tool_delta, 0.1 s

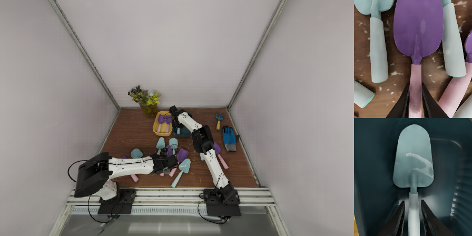R 0 769 542, 3 96 28, 100 -1 -7, 35. L -105 777 212, 0 96 28, 99 4 -14, 23. Camera 800, -1 77 64, 100 2 0

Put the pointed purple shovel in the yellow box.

R511503454500501500501 L534501433497502499477
